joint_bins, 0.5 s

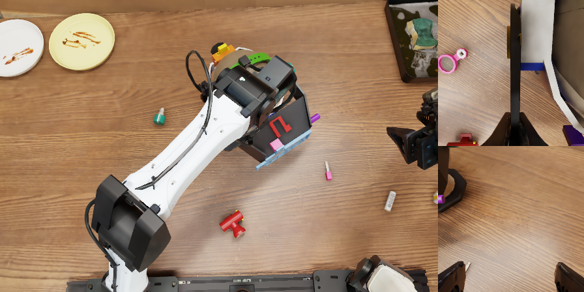R joints -35 70 60 -51 -42 -49, 296 -320 221, 69 33 -65, 43 -90 0, 65. L joints -42 113 107 -81 -13 -75, 316 15 171, 20 13 -97, 53 -85 0, 5. Camera 36 34 888, 33 1 -94, -3 -100 -3

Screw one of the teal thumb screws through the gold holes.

128 128 128 128 128 128 179 136 115 109 141 130 168 93
